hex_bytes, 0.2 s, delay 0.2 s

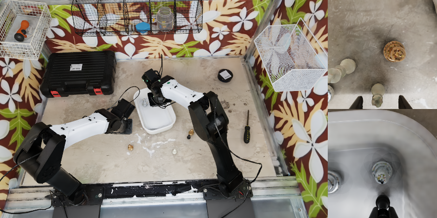R -34 854 529, -7 95 31, 97 0 24, 13. L -195 862 391, 0 95 33, 100 0 -1, 39. Camera 899, -1 87 50, 100 1 0

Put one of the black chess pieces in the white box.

8067FA804800800800FFF8008008048008008009F3
